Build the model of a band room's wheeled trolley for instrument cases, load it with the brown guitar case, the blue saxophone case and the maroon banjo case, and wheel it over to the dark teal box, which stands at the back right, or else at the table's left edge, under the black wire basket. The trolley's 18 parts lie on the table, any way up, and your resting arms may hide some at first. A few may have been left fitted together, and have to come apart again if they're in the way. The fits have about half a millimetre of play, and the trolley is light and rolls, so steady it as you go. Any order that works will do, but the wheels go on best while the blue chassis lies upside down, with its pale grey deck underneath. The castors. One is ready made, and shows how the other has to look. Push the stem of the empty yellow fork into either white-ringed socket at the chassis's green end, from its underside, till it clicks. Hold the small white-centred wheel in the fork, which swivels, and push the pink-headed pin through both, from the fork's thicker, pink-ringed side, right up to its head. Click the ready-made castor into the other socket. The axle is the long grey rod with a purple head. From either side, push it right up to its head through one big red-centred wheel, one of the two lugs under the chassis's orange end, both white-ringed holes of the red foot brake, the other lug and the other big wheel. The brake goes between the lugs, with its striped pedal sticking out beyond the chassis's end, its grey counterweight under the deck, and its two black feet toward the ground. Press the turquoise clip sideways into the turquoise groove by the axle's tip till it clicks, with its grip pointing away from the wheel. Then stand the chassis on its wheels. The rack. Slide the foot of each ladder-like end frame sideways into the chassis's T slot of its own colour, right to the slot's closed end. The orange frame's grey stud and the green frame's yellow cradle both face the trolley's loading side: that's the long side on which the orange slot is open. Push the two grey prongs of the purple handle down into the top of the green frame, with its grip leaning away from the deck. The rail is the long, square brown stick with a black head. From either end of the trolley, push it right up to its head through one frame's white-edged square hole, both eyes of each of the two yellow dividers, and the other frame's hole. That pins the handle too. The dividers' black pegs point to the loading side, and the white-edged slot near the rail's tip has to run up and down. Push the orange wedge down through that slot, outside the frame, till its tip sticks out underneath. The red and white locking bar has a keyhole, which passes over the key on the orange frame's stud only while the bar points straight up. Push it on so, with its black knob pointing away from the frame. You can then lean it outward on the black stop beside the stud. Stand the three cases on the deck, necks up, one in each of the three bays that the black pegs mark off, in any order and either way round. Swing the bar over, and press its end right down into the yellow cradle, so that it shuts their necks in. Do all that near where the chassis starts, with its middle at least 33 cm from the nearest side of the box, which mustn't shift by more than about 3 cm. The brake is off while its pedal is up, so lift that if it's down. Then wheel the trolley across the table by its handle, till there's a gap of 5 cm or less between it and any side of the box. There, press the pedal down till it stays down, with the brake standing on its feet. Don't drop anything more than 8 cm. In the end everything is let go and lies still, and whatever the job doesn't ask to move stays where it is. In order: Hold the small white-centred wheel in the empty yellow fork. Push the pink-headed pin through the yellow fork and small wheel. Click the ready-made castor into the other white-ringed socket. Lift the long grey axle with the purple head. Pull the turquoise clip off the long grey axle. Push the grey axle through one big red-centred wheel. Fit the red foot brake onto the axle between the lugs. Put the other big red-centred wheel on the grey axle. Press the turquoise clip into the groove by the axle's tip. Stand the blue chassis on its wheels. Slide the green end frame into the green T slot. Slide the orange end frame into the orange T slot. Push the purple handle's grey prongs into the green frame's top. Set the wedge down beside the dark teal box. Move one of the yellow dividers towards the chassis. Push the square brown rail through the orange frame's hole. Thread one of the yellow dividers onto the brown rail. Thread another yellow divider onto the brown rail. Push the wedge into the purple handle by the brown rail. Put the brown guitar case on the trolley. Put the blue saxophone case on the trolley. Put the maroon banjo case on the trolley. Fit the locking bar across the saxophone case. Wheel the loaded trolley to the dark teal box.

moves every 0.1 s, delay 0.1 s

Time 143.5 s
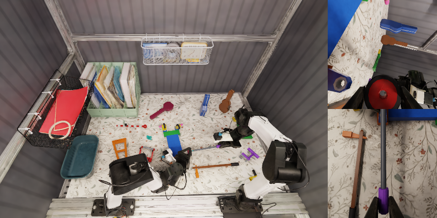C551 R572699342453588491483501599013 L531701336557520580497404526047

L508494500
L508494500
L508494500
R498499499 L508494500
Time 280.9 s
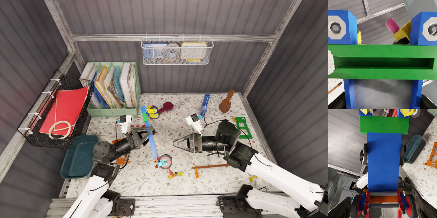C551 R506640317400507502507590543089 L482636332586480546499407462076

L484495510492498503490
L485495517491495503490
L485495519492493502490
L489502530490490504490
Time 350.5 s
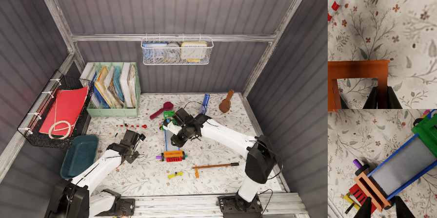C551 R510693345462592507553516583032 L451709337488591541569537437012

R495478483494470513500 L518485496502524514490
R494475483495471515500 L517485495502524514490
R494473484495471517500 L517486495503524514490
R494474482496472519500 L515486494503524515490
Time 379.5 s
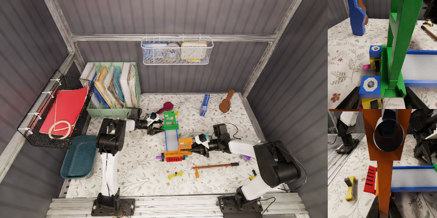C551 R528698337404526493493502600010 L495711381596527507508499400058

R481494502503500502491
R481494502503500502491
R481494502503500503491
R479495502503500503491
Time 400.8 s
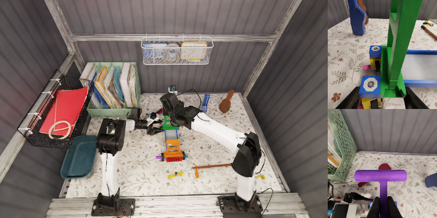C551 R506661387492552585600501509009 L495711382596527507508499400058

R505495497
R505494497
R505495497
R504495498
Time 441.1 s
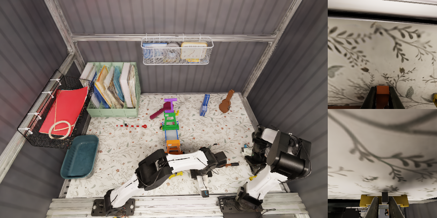C551 R620721312508587452599500515010 L541723309499600501400499492016

R500500500500500501494 L500499499500500500486
R500500500500500501494 L500499499500501500486
R499500500500500501494 L500499499500501500486
hold
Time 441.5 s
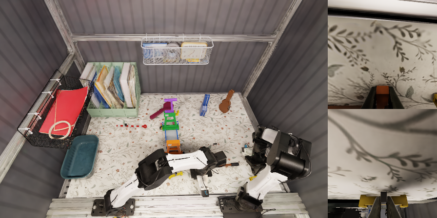C551 R620721312508587452599500515007 L541723310499600501400499492015

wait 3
L501499497
L501499494500499500490
L501499491
L501499488
L501498485
L501498485
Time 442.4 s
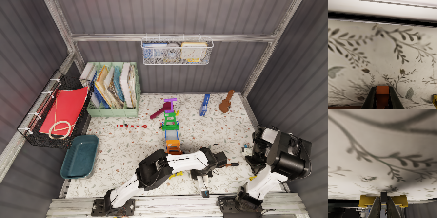C551 R620721312507587452599500515007 L541723308499600501400499491015

L500498486
L499498485
L499498484
L499498483499501500490
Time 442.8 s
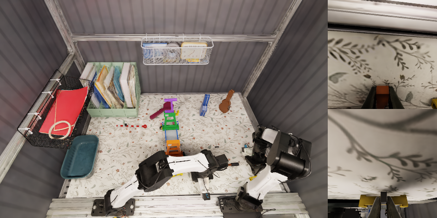C551 R620721312507587452599500515007 L542723306499600501400499491015

L499498486
L499498489
L499498492
L499498492
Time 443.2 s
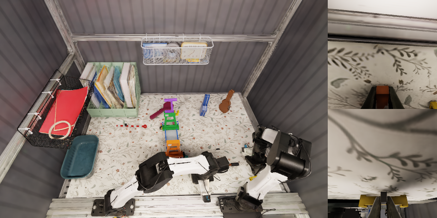C551 R620721312507587452599500515007 L542723304499600501400499491015

L499498493
L499498495
L500498498
L500498499
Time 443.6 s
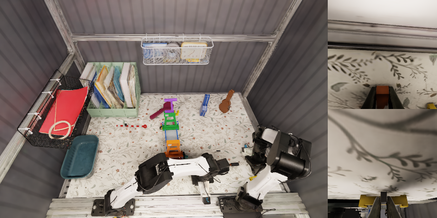C551 R620721312507587452599500515007 L541723303498600501400498492015

L500498500
L500498500
L501498501
L501498501
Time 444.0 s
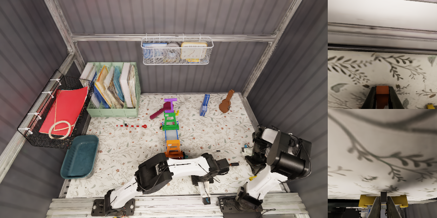C551 R620721312507587452599500515007 L541723302498600500400498492015

L501498501
L501498501
L501498502
L501498501
R498490497499502500494 L497492500500499501490
R495480494497504501494 L493485499499499503490
R493474499500509499494 L488474501500497502490
R491470505503513496494 L486463504502495500490
R488473512506519493494 L480457508503492497490
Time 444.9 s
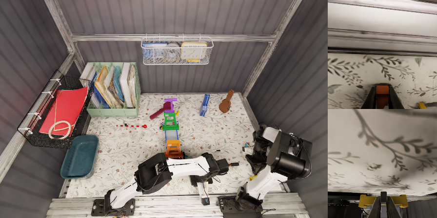C551 R619717312504587450599502512007 L538721301495600498401495491015

R485476516506523492494 L473458508503490496490
R483482516506525492494 L462469507503489499490
R482484515505526492494 L458479508502488501490
R485488511504523494494 L465487507502490501490
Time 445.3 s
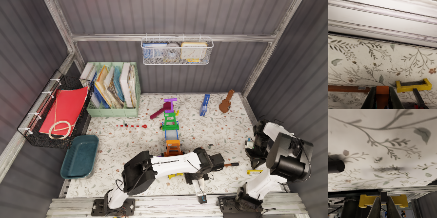C551 R615711318501589455600496493007 L530708301499600498402499482015

R484488512504523494494 L465490506502490501490
R484488513503523494494 L464490504503490500490
R485489513503521494494 L468491504503491500490
R484489513503522495494 L468491505503490499490
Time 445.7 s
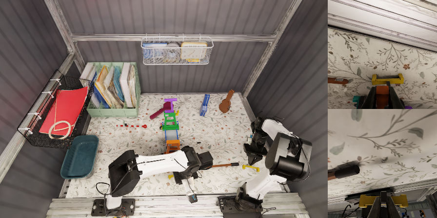C551 R611707323496591458595491472007 L515704300497600497404496472015

R483489512502523495494 L466493505503490499490
R485490511501521495494 L468497505503491499490
R482491516503523495494 L469498508503490499490
R480493520503526495494 L470499511503489498490
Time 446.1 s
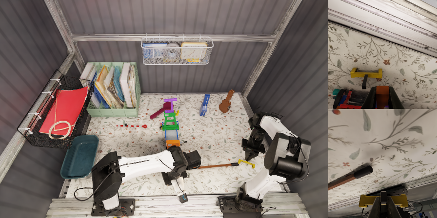C551 R607704326493592461589488456007 L505702299497600497406496465015

R476496529505528496494 L470501517503487499490
R475500537507530496494 L473501522503486499490
R481502528506523497494 L486501519503490499490
R481505531507522497494 L488502521503490499490
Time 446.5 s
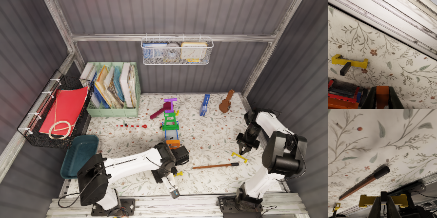C551 R599703335487594468575488435007 L494701303498600497413496452015

R480507536508523498494 L488502523503490500490
R480508539508521498494 L487502524503490500490
R477509541509522499494 L485501526504488499490
R474509542509522500494 L482501525504488500490
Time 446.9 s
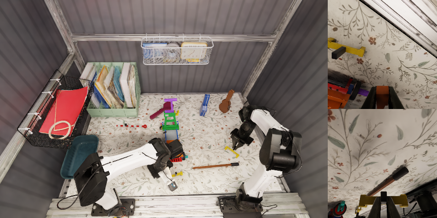C551 R593705343483595474563490423007 L490702308498600496418496443015

R474508541508521501494 L482501524504488500490
R472507542508522502494 L481501526504487500490
R470507542508523503494 L478502526503487500490
R470506540507522503494 L478502525503487500490
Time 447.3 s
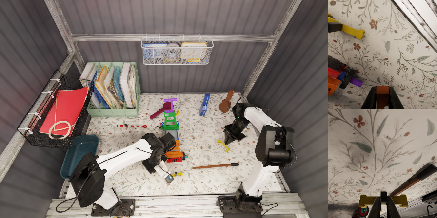C551 R585707352477596481548494413007 L483702314498600496427496431015

R466505540507522504494 L476501524503487500490
R464505541506522505494 L476501523503487500490
R464505539505521506494 L475501522503487501490
R462504539504521507494 L474502521503487501490
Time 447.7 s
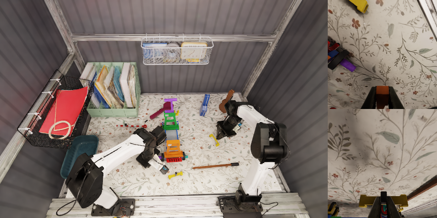C551 R574709361471595488533498406007 L475702321499600496439496420015

R461503537504522508494 L473502519503487501490
R459502536503521509494 L472502518503487501490
R457502534503519509494 L470501518504486501490
R456503534503518510494 L468501517504485501490
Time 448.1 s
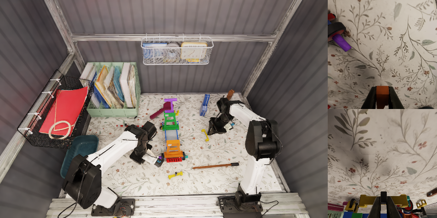C551 R562711369463593493517499401007 L467702325500600496453496412015

R461503530503515509494 L471502515503487501490
R464507528503513508494 L467502514503485502490
R467510527503511507494 L463502514503484502490
R476517520503508505494 L458502513503480502490
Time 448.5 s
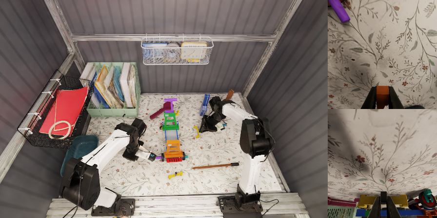C551 R552714374456590496506499400007 L456702328500600496469496405015

R484523512502505503494 L456502512504479502490
R492517509502504502494 L462504513504477502490
R495512507502503502494 L467506515504476502490
R496506507502502502494 L476509521505475502490
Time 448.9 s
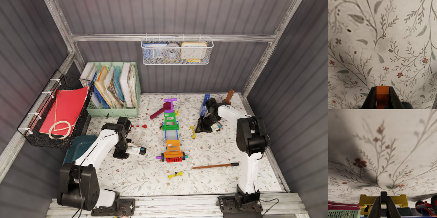C551 R549718376455589497503498400007 L444702330501600498494498400015

R496503506503502501494 L483512526505474502490
R497503505502502501494 L492519531503475502490
R497503505502502501494 L497523535502476502490
R497503504 L500524537503478502490
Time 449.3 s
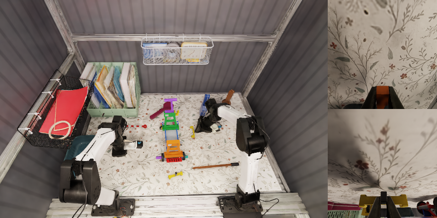C551 R548719377454589498502499400007 L442707335501600497517497402015

R498502502 L501520538506481502490
R498501501 L500512533507487502490
L500512528507491502490
L500513525506494502490
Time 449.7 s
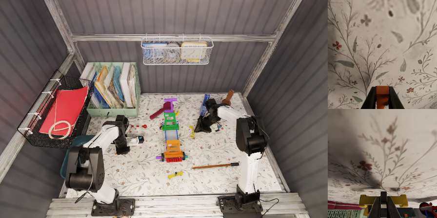C551 R548719378453588500501500400007 L442713341501600498532498405015

L500515523505495502490
L499513519504497502490
L498512514503498502490
L498511510502499502490
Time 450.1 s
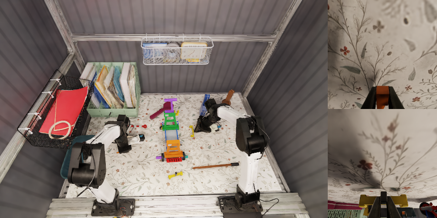C551 R548719378453588500501500400007 L443716344501600501536500407015

L498513506
L497515503499500502490
L497516501498500503490
L497516502498500503490
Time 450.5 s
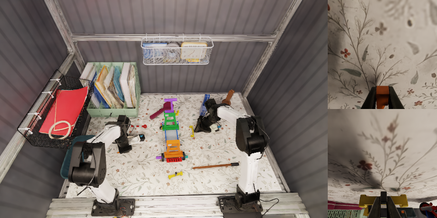C551 R548719378453588500501500400007 L443718344501600500536499407015

L496513502
L496510503
L496508504
L496508505
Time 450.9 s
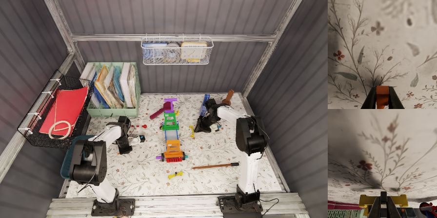C551 R548719378453588500501500400007 L443719343501600499536498407015

L496508504
L496507504
L496504502
L497501502
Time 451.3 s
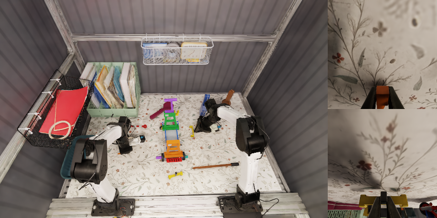C551 R548719377453588500501500400007 L443721344500600499536499407015

L498500501
hold
hold
hold
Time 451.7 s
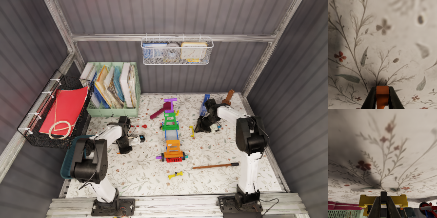C551 R548719377453588499501500400007 L442721345499600499536500407015

hold
R499502502 L500502501501500499490
R498503503502500500494 L501504503
R498505502 L501506501
R498506502501500500494 L501508499500500500490
R499507500 L501507498
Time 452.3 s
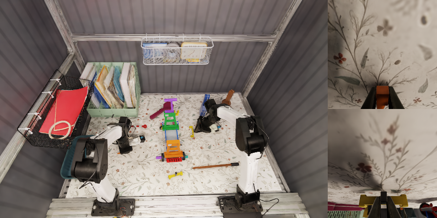C551 R547720378453588500501500400007 L442722344499600500536500407015

R499506500 L500504499
R499504500
R499503500
R499503500
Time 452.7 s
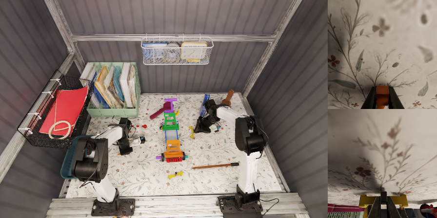C551 R547721378453588499501500400007 L442723344498600499536500407015

R499503500
R500503500
R500502500
R500502499
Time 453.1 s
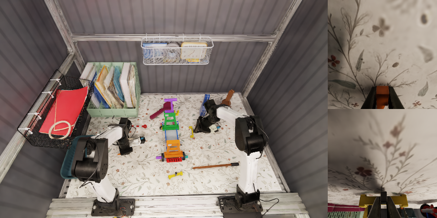C551 R547721378453588500501500400007 L442723344498600499536500407015

R501502499
R501502499
R501502499
R501502499
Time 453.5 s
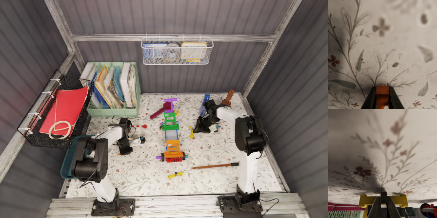C551 R547721378452588500501500400007 L442723344498600499536500407015

R501501499
R501501499500500498524 L501500499499500500523
R501501499500500498523 L501500500499500500523
R501501500500500499518 L500500500499500500520
R501497503
R502496504
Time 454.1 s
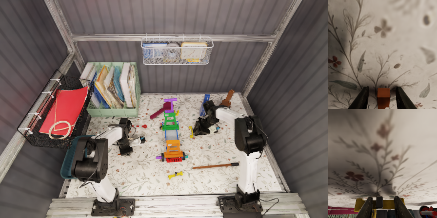C551 R547722376454589499502499400030 L442724344499600500536500407037

R502496504
R501496504
R500496503
R500497503
R500497503
R503491498499499500500 L500490494498500500500
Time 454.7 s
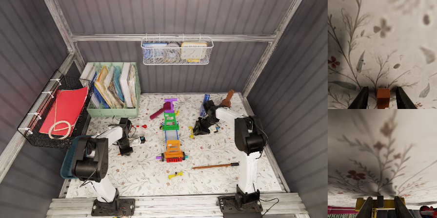C551 R546722377454589499502500400030 L442724344498600499536500407037

R506484493497499500500 L500481489496500500500
R509476493499497500500 L500468496499500500500
R511469495502494501500 L501457505504500499500
R509466496507489500500 L501464507506500499500
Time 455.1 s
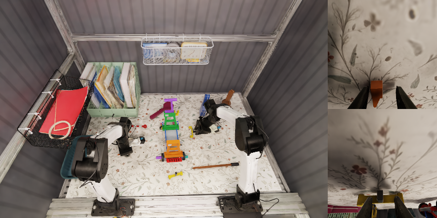C551 R549719376454589497502497400030 L442718343498600495536496407038

R507465496511484500500 L500476503505500499500
R503472490513479499500 L500490498
R503479486513476498500 L500494498
R502486482513473497500 L501494500
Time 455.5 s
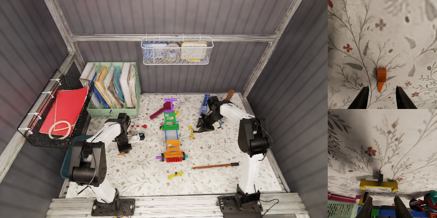C551 R550712376454589499517508402030 L442714344498600497536498407038

R503490479512472496500 L501494501
R503493477512472495500 L501494502
R501492477513471495500 L501496502
R501492477513470496500 L501498501
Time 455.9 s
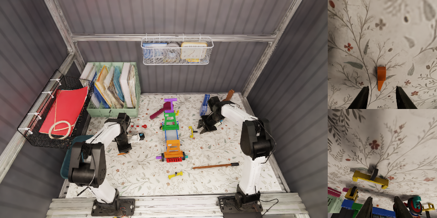C551 R551711371458591498540516410030 L442712344499600499536500407038

R501491479513470496500
R502492480513470496500
R502493479512470496500
R503493478512470496500
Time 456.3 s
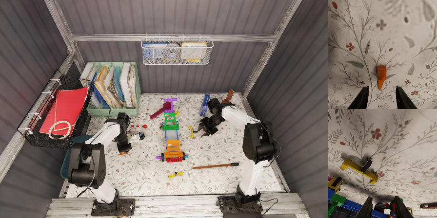C551 R552710367461592497560523423030 L442712344499600499536500407038

R503494479511470496500
R503494478511470496500
R503495479511470496500
R504495478511469496500
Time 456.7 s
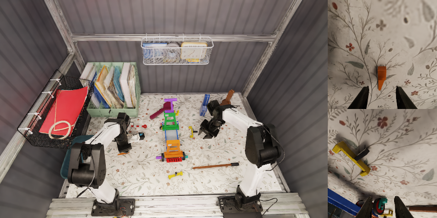C551 R553709361466594496580527447030 L442712344499600499536500407038

R504495479511469496500
R504495480511469496500
R504495479510469497500
R504496480509469497500
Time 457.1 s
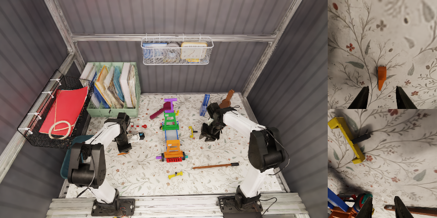C551 R554708356470595496592527473030 L442712344499600500536500407038

R505496480509469497500
R505497479509469496500
R505497478509469496500
R505497479509469497500
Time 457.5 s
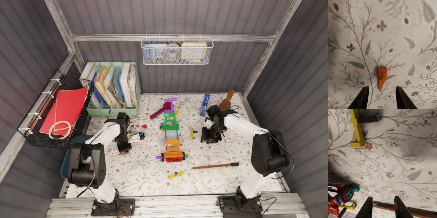C551 R555708351474597496597526497030 L442712344499600500536500407038

R506497480508469497500
R506498480508469497500
R506499480507468496500
R506499479507468496500
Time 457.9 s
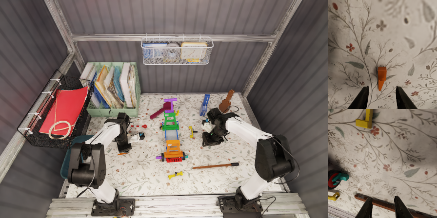C551 R557708347479598496594522525030 L442712344499600499536500407038

R506499480507468497500
R507499479506468497500
R507500480506468497500
R506500480506468497500
